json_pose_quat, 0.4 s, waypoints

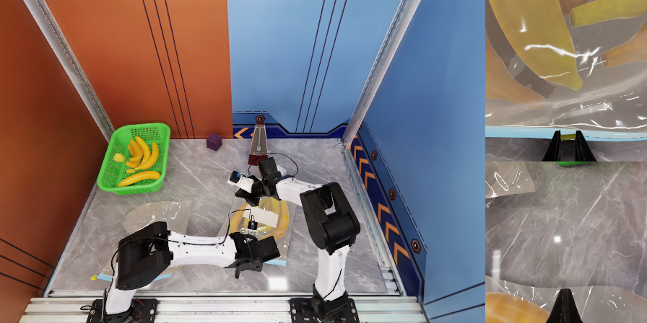R 384 -44 75, 22 73 -65, 97 -24 6, 0. L 163 -84 15, 33 -10 -94, -21 -98 3, 14. Camera -132 -63 880, 65 0 -76, 0 -100 0
{"right": {"position": [0.384, -0.044, 0.075], "rotation": [0.235, -0.706, -0.571, -0.347], "gripper": 0.000}, "left": {"position": [0.163, -0.084, 0.015], "rotation": [0.035, 0.979, -0.101, 0.173], "gripper": 0.014}}

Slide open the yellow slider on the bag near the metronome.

{"right": {"position": [0.385, -0.044, 0.074]}, "left": {"position": [0.172, -0.054, 0.015], "rotation": [0.033, 0.980, -0.094, 0.174], "gripper": 0.000}}
